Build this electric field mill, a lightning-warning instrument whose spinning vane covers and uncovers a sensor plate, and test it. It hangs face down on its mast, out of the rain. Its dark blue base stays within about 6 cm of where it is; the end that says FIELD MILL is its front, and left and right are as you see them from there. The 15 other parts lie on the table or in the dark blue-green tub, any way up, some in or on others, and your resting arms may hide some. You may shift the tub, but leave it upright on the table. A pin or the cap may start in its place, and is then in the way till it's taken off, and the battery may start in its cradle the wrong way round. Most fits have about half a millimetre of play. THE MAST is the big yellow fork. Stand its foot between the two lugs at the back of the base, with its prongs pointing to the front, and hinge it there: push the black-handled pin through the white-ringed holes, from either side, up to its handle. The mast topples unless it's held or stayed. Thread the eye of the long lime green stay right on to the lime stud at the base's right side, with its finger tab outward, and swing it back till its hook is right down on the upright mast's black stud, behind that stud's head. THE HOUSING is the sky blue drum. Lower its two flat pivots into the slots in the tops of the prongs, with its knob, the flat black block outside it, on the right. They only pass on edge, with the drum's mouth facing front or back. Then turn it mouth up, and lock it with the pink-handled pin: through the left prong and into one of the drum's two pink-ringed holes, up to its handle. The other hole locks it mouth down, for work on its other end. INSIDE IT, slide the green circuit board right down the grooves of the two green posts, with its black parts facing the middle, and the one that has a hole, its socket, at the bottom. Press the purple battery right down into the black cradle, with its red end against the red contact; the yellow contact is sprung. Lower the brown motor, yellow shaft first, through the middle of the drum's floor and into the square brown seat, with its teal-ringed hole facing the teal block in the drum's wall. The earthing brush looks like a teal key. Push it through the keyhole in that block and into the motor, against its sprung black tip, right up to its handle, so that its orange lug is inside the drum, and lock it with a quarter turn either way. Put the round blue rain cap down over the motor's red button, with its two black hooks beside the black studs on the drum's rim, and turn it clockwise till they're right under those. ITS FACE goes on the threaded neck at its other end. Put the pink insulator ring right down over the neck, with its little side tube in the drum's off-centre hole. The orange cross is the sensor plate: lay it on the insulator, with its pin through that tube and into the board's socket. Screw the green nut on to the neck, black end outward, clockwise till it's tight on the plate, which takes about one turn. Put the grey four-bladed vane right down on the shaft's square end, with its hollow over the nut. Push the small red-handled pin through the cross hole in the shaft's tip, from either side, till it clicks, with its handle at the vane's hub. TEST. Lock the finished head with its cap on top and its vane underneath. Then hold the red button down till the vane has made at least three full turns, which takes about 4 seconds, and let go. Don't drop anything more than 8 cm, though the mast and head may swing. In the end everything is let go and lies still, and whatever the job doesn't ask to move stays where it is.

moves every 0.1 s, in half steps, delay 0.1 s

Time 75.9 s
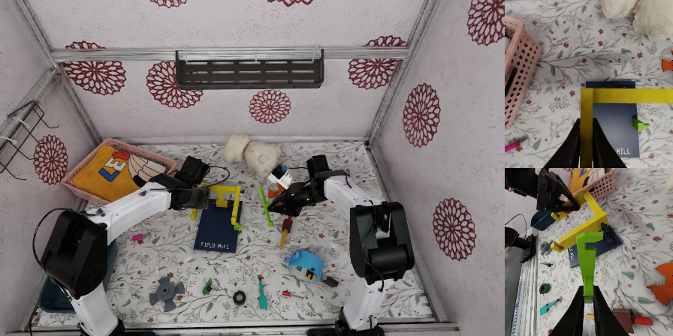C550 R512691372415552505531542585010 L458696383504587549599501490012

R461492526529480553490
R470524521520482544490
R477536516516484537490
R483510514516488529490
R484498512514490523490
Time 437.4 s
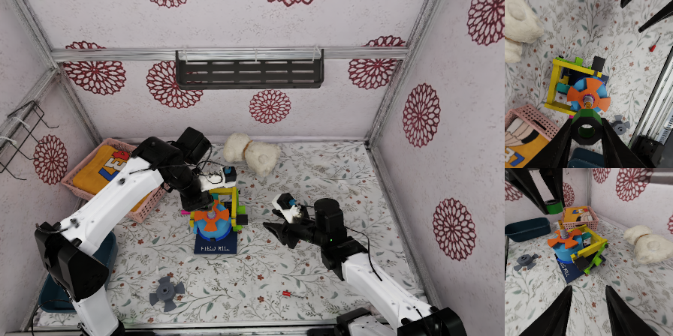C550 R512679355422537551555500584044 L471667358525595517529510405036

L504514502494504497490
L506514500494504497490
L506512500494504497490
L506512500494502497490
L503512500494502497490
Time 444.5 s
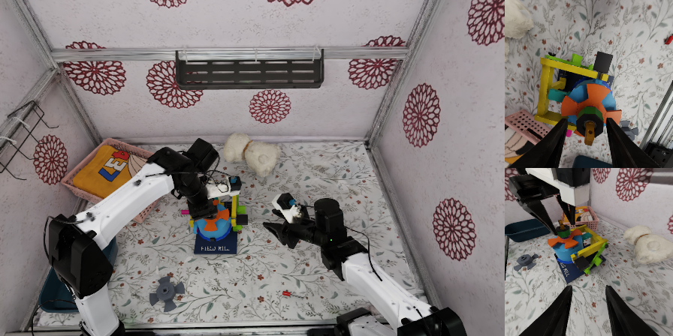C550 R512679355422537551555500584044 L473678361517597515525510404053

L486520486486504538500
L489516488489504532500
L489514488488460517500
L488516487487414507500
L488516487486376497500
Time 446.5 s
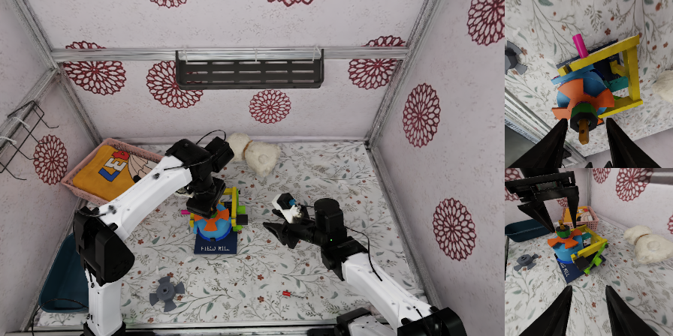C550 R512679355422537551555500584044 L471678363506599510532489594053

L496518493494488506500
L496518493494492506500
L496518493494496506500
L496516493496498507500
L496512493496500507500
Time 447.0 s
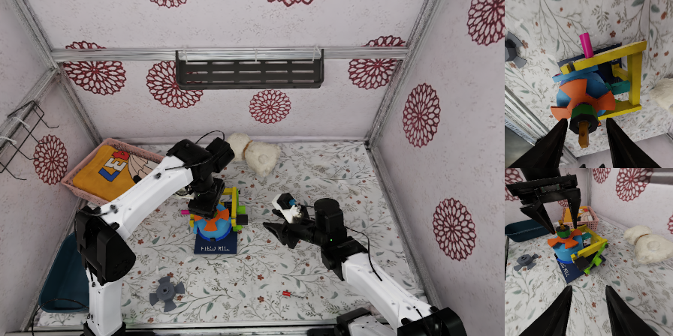C550 R512679355422537551555500584044 L471680363505599509526490596053

L495508491497502506500
L493504496
L493502498
L494498500
hold
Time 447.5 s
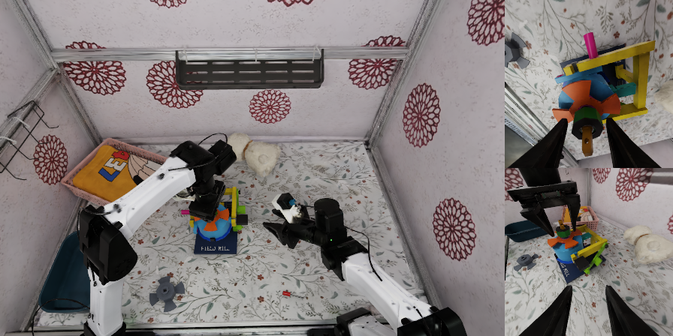C550 R512679355422537551555500584044 L471681362503600507527492596053

hold
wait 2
L500498500500500500495
L500498500500500500495
L500498500501500499495
L501498501501500499495
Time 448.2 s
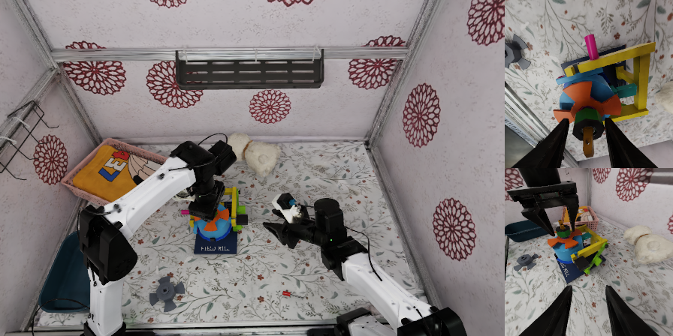C550 R512679355422537551555500584044 L471681361502600507527493596048

L501496501501500499495
L503494503501500499495
L503494503501500499495
L503494503501500499495
L503494503501500499495
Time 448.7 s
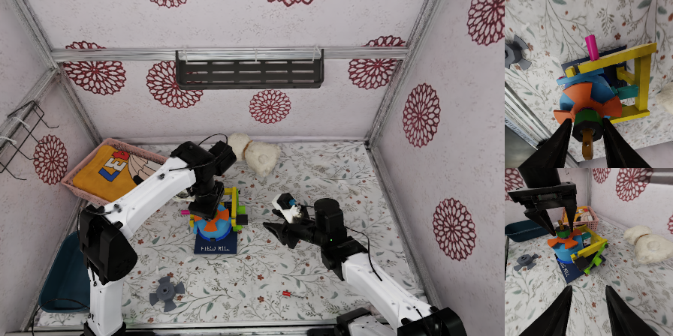C550 R512679355422537551555500584044 L471681361502600507527493596040

L501496501500500497495
L503498500500500497495
L501498499499500499495
L503498497499500499495
L501498499500542503508
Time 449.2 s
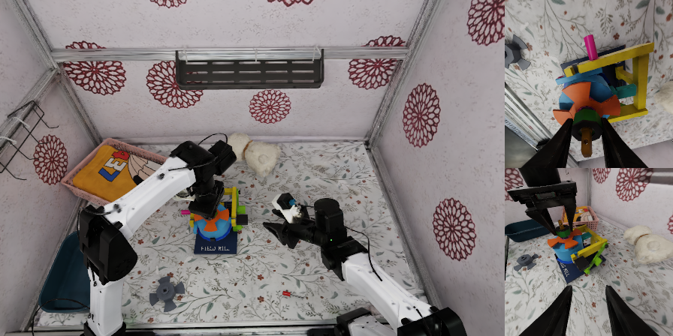C550 R512679355422537551555500584044 L471681362502600508527492596037

L501500499501582507500
L501502499503616511500
L501502499503632511500
L500502500504642513500
L500504500504646513500
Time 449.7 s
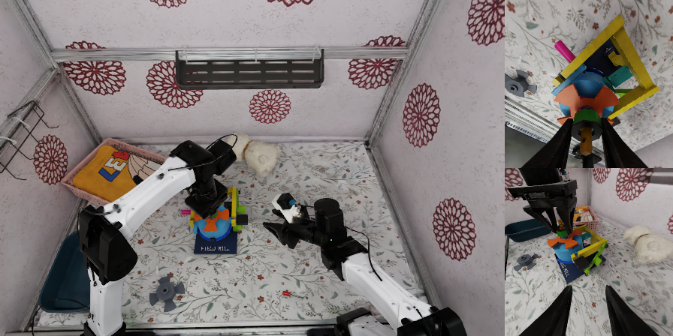C550 R512679355422537551555500584044 L472680362502600507577494563038

L500504500504648513500
L500504500504648513500
L501504499504648513500
L503504500504650513500
L503506500504650513500
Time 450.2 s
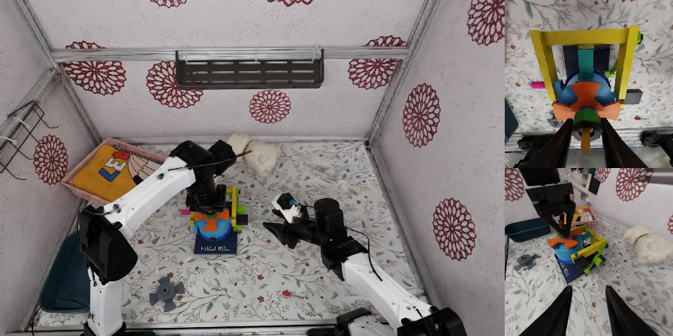C550 R512679355422537551555500584044 L472680361500600507598501480038

L503506500504650513500
L503506500504650513500
L503506500504650513500
L501506501504650513500
L501506501504650513500
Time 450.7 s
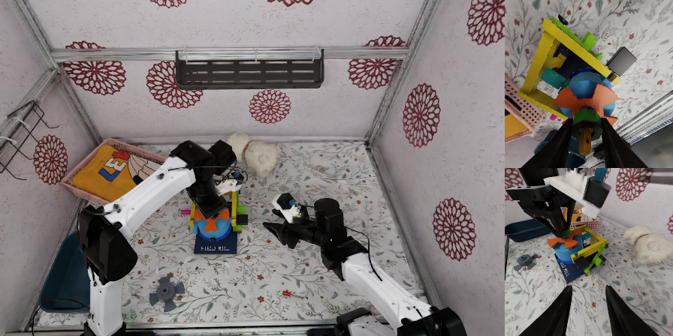C550 R512679355422537551555500584044 L472681360499600508546508411038

L501506501504650513500
L503508500504650513500
L503508500504650513500
L504508502504650513500
L504506502504650513500
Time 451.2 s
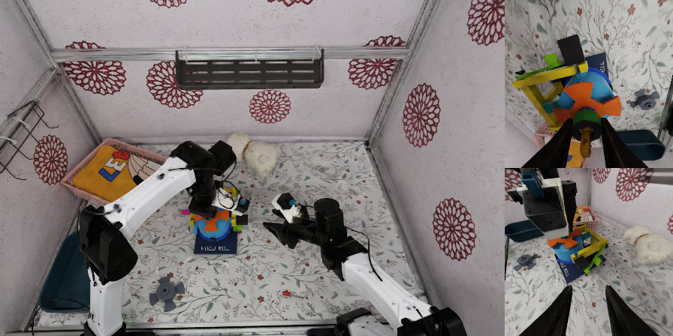C550 R512679355422537551555500584044 L471681359499600509459508409038

L503506500504650513500
L503506500503608509500
L503506500501568504500
L503504500501534501500
L503504500500518500500
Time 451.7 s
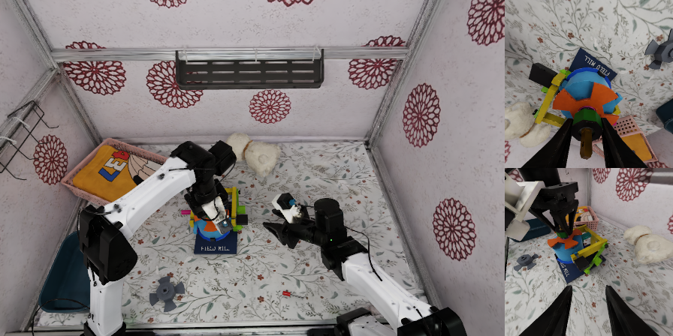C550 R512679355422537551555500584044 L470681359500600510414505450038

L503504500500510497500
L503504500
L504504499
L504504499
L504504499
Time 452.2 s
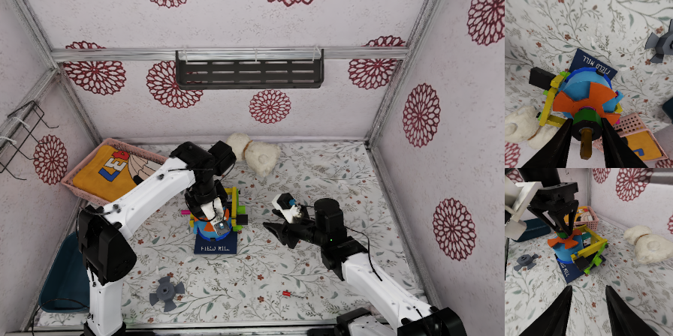C550 R512679355422537551555500584044 L470681359500599511411505454038

L504504499
L504504499
L504504499
L504504499
L504504499
L503502497
L503502500
L501502499
hold
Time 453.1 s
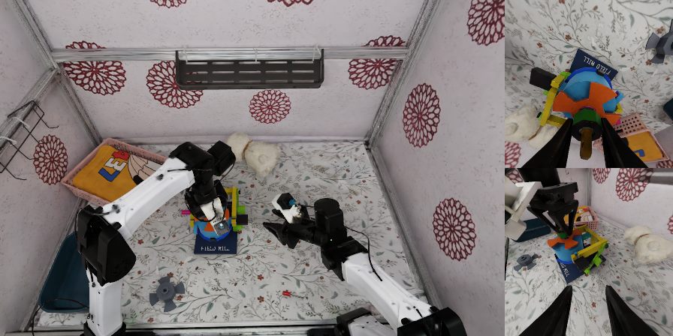C550 R512679355422537551555500584044 L470681359501599510411506454038

hold
hold
hold
L500502500499498501515
L500502500499498501515
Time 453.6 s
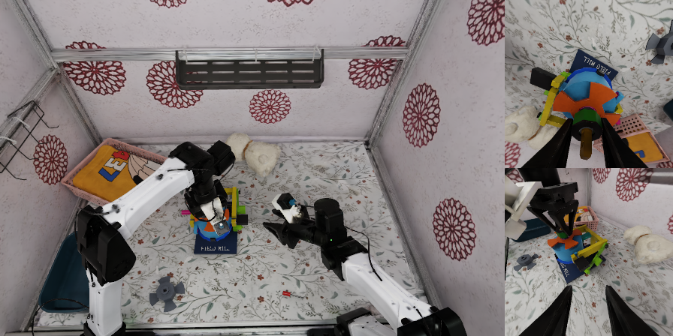C550 R512679355422537551555500584044 L470681359502599510412506454043

L499502501500498503509
L494502503
L494500503
L494500503
L494500503
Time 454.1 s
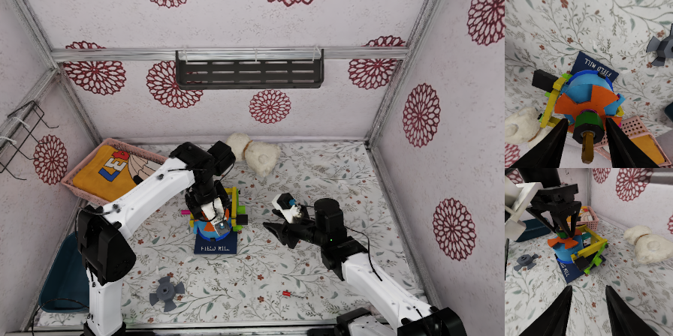C550 R512679355422537551555500584044 L471682359503600509412506453052

L494498503
L496496501
L497496500
L500496500
L500496500
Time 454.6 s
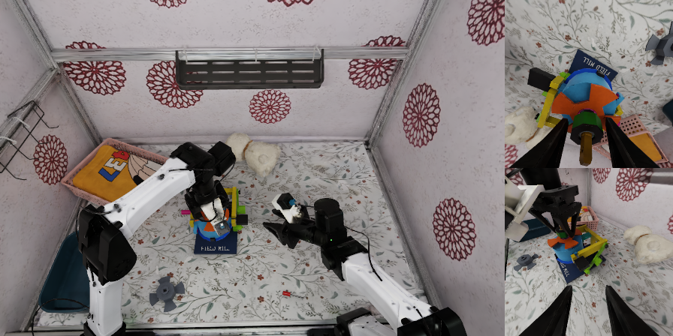C550 R512679355422537551555500584044 L470682359501600510412505453052

L503496500
hold
hold
L500498500499496499500
L499498499497490497500
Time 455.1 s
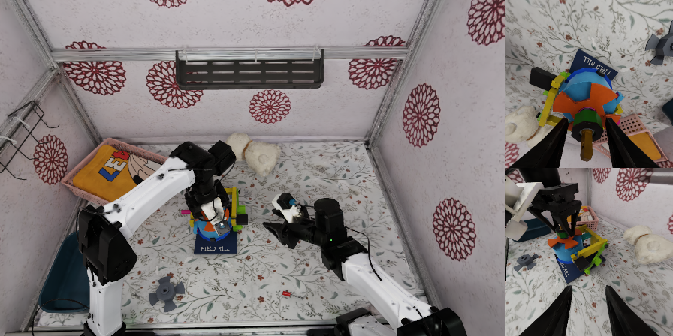C550 R512679355422537551555500584044 L470681359501600510412505453052

L499498499497450494500
L499498499496410490500
L500498500496378487500
L500498500496362484500
L501498501496354484500
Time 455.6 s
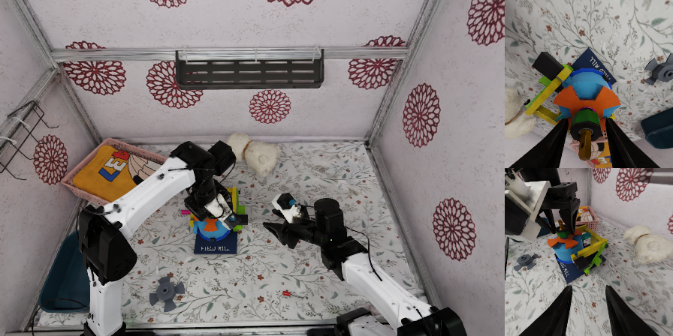C550 R512679355422537551555500584044 L470681359500600509444507417052

L501498501496350484500
L501498501496346484500
L501498501496346484500
L503498503498346483500
L503500503498346483500
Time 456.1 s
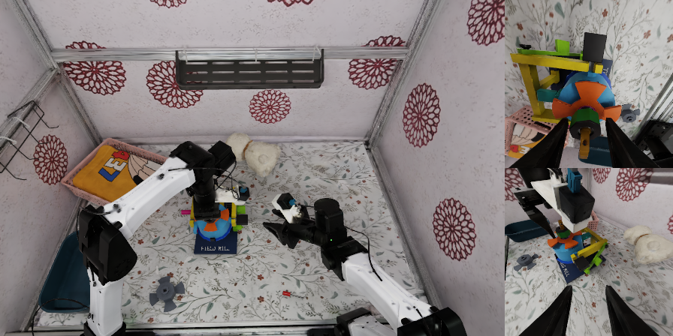C550 R512679355422537551555500584044 L471681359499600508531508405052

L504500504498346483500
L504500504498346483500
L504500504498346483500
L504500504498346483500
L503500506498346483500
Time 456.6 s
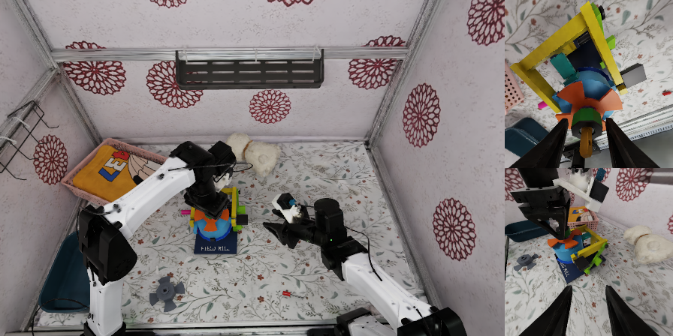C550 R512679355422537551555500584044 L472681360500600506594503466052

L503500506499346484500
L501498507497344486500
L501500507497344486500
L501500507497344486500
L500500506497346486500
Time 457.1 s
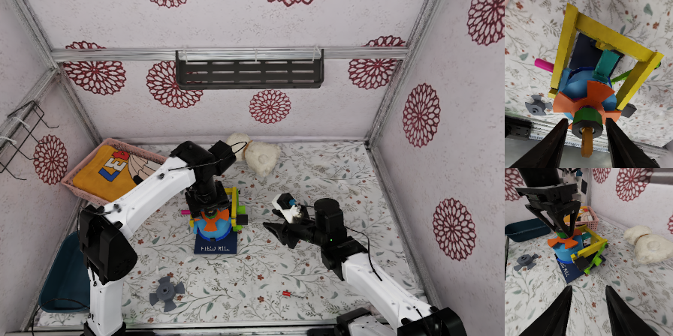C550 R512679355422537551555500584044 L472681361502600505584496555052

L500500506499388490500
L500500506502430493500
L498500507502464496500
L498500507503482497500
L498500504501490499500
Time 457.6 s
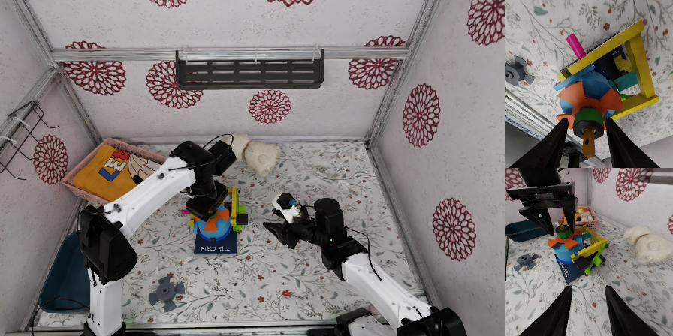C550 R512679355422537551555500584044 L471681361502600506550494586052

L498500504501494499500
L498500504
hold
hold
hold
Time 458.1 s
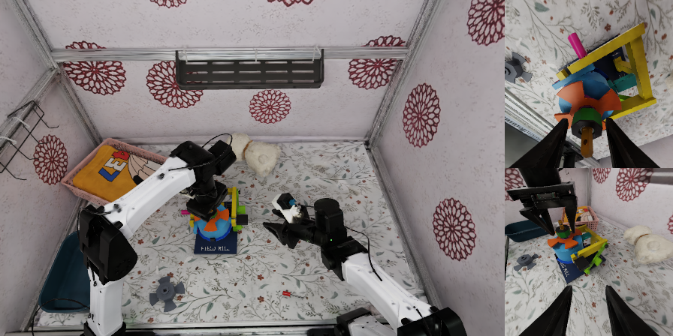C550 R512679355422537551555500584044 L471681361503600506548493588052

hold
L497500500500502500495
L497500500500502500495
L499500499500502500495
L499500499500502500495
L499500499500502500495
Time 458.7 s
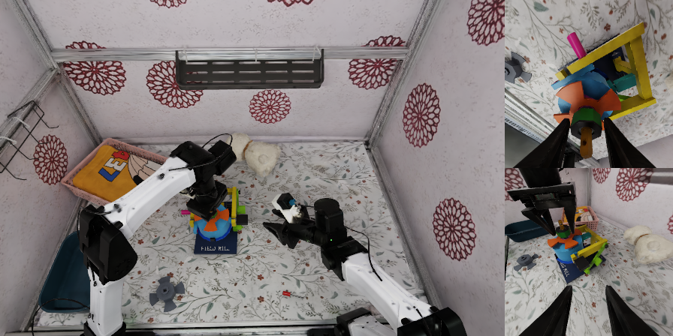C550 R512679355422537551555500584044 L471681361503600506548493588045

L499498499500502500495
L499498499500500500495
L500496500500500500495
L500496500500500500495
L499496499500500500495
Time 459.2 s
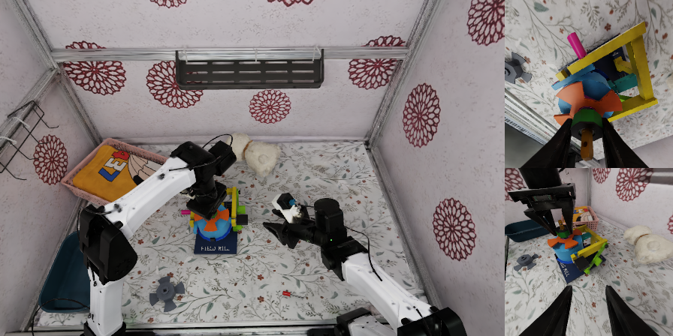C550 R512679355422537551555500584044 L471681361503600506548493587037

L499496499500500500495
L500496500500500500495
L500496500500500500495
L500498500501542504508
L500498500504584507500
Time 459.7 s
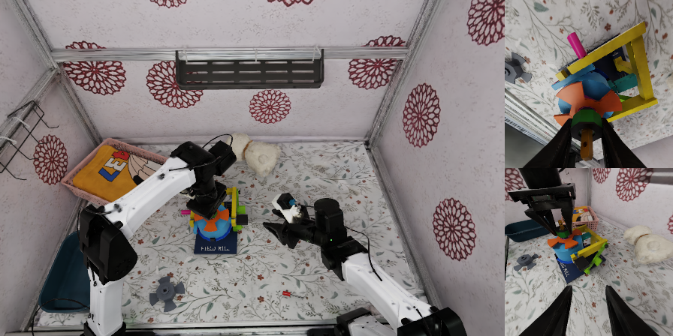C550 R512679355422537551555500584044 L471681361503600506551493586036

L500498500504620510500
L500500500505638511500
L500500500505646511500
L500500500507650513500
L500500500507652513500
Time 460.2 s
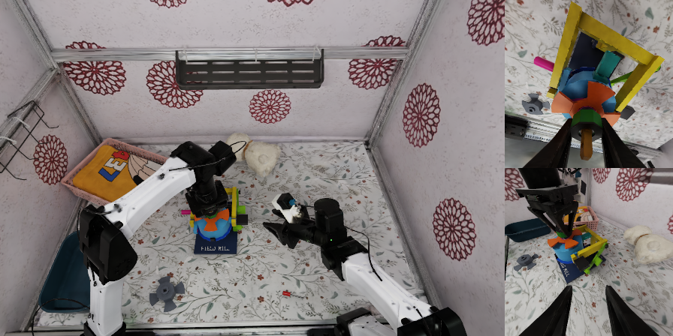C550 R512679355422537551555500584044 L472681361502600506597497526036

L501500501507654513500
L501500501505656511500
L503500503505656511500
L503500503505656511500
L506500503507656510500
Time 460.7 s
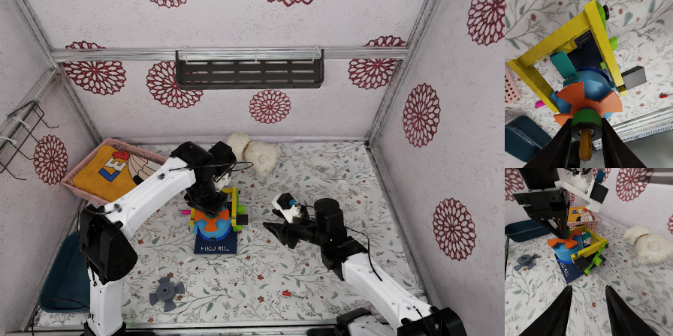C550 R512679355422537551555500584044 L472682360499600506579504439036

L506502503507656510500
L506502503507656510500
L507500502505656509500
L507500502505656509500
L507498499504656510500
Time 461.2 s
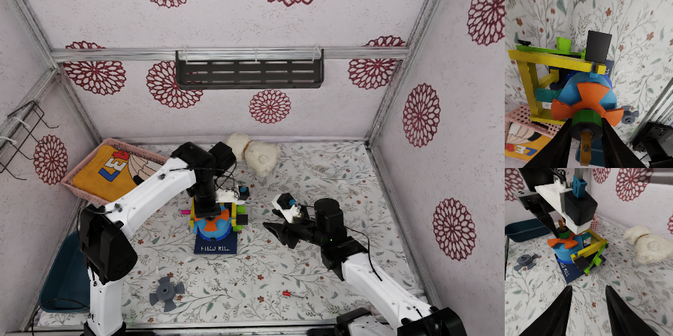C550 R512679355422537551555500584044 L471683359498600508498508400036

L509498497504656510500
L509498497503656509500
L507498496503656509500
L506498494501614507500
L504498493500572503500
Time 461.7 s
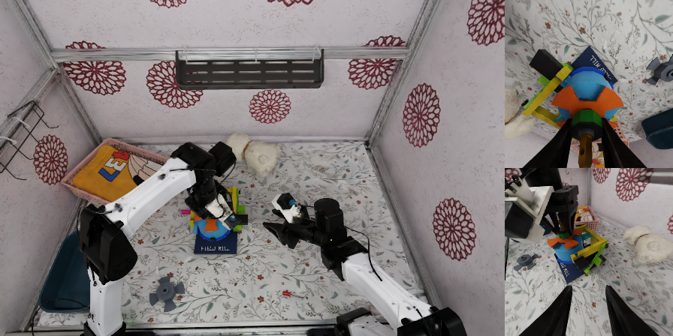C550 R512679355422537551555500584044 L470683360500600510421506439036

L504496493499538499500
L504496493499520499500
L504496493497510497500
L504496493499506496500
L504496493
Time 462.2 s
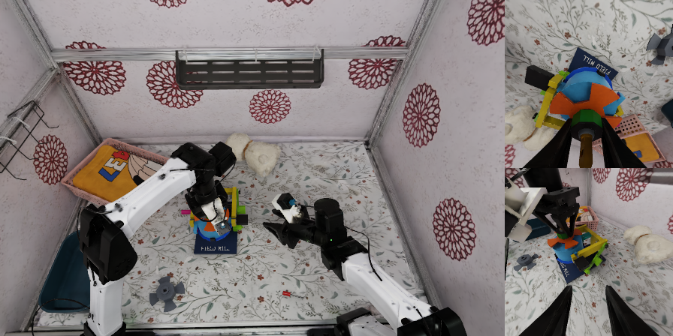C550 R512679355422537551555500584044 L470683360500600510412505452036

L504496493
L504496493
L504496493
L503496494
L502496496
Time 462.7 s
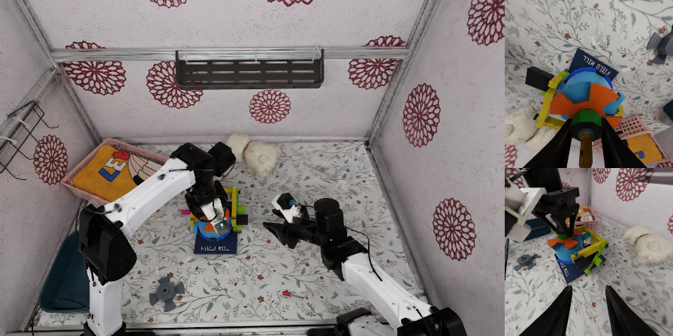C550 R512679355422537551555500584044 L470683360501600510412506453036

L502496496
L502496496
L500496497
L502496496
L502496496
L500496497
L500496497
L500496497
L500496497
L500496497
L500496497500500500516
L500498497500500500516
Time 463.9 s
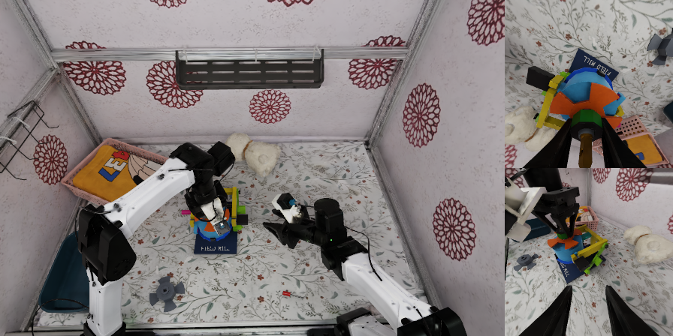C550 R512679355422537551555500584044 L470682359502600509412506452042

L500500503501500501510
L500512514
L501520518
L501520518
L501518518
L501516516
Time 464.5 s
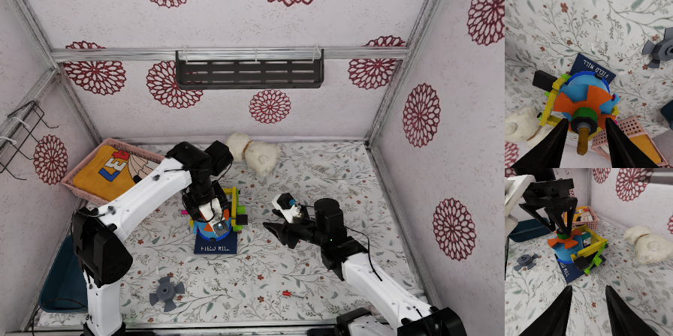C550 R512679355422537551555500584044 L470681358503600508412507452051

L501512513
L500504508
L498498504
hold
hold
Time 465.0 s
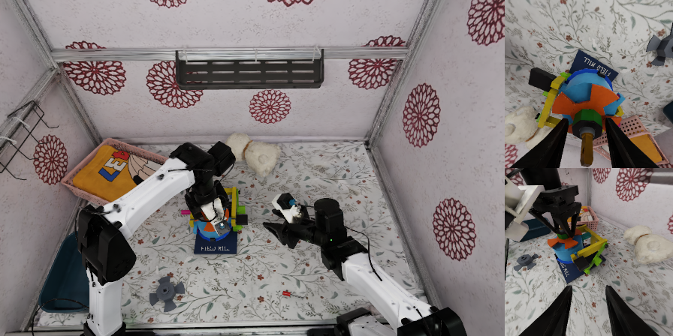C550 R512679355422537551555500584044 L470682359502600510412506452051

hold
L500496494500498500500
L503492492500496500500
L502492493499454496500
L502494493497416491500
L500496492496384490500
L499496490495370489500
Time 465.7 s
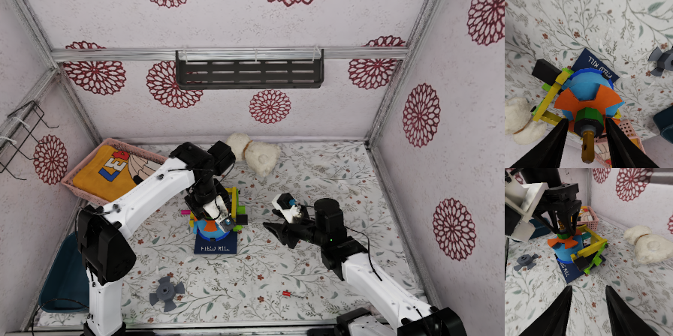C550 R512679355422537551555500584044 L471682360501599510430508429051

L500496492495362489500
L497496491493358487500
L499496493495354486500
L499498493495354486500
L500498494495352486500
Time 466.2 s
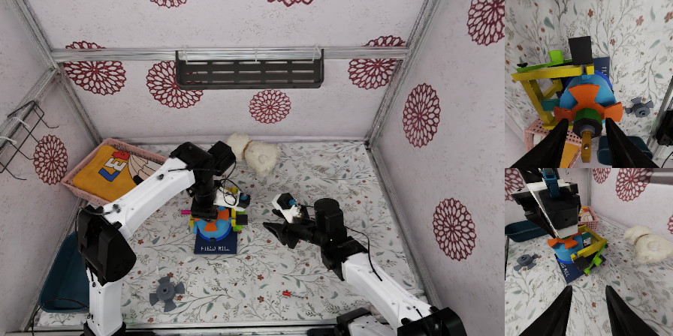C550 R512679355422537551555500584044 L472682359500600509507509401051

L500498494495352486500
L500498494495352486500
L500498494495354486500
L500498494495354486500
L500498494495354486500
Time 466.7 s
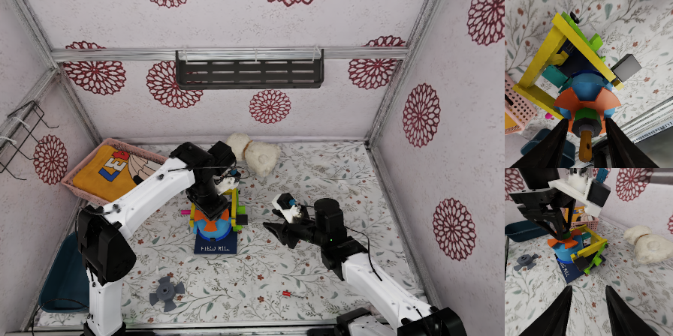C550 R512679355422537551555500584044 L472682360500600508582504442051

L500498494495352486500
L500498494495352486500
L500498494495352486500
L500498494495352486500
L500498494496352487500
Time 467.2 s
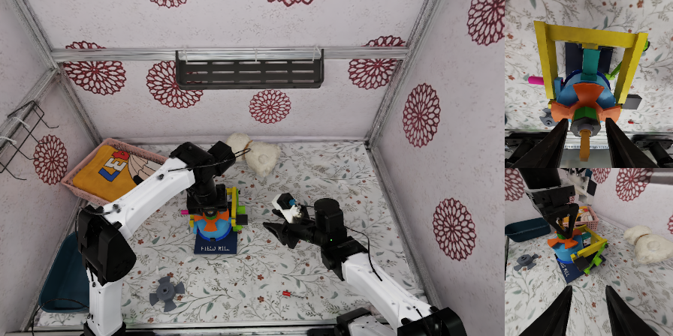C550 R512679355422537551555500584044 L472681361502600507596496526051

L500498494496352487500
L500498494496354487500
L499498496496354487500
L499498496497394491500
L499498496497434494500
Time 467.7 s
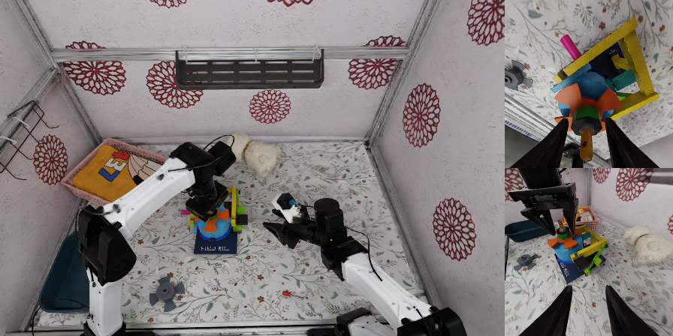C550 R512679355422537551555500584044 L471681361503600507544492590051

L499498496499466499500
L499498496500484500500
L499498496500492500500
L499498496
L499498496
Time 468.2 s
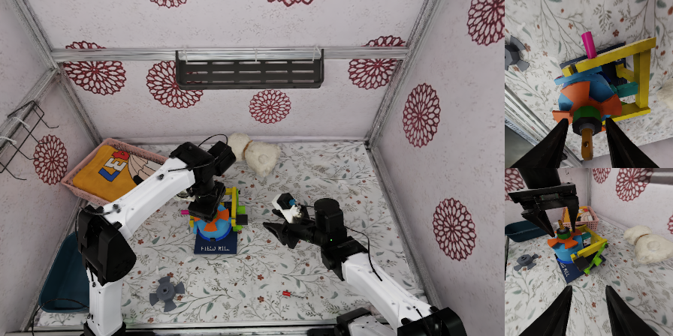C550 R512679355422537551555500584044 L471681361503600507530492595051

L499498496
L497498497
L497498497
L497498497
L497498497
L497498497
L496498498
L496498498
L496498498
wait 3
L499498499500500500495
L499498499500500500495
L500498500500500500495
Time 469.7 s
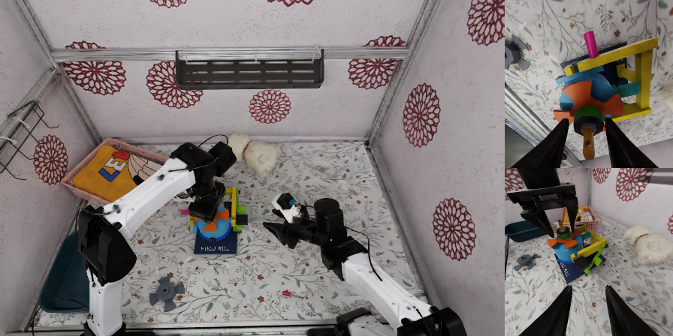C550 R512679355422537551555500584044 L471681361503600507530493595047

L500498500500500500495
L500500500500500500495
L501500501500500500495
L501500501500500500495
L500500500500500500495
